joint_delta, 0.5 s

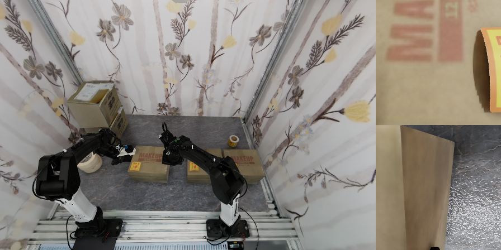R joints 42 106 87 -54 -6 45, 289 -8 114, 12 27 -96, 0 -96 -27, 0. L joints 4 100 69 -61 44 94, 305 208 106, -1 -68 -73, -100 2 -1, 0. Camera -111 -86 883, 67 -2 -75, 0 -100 3

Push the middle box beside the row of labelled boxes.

R461438470556416426500 L437475447612677396500
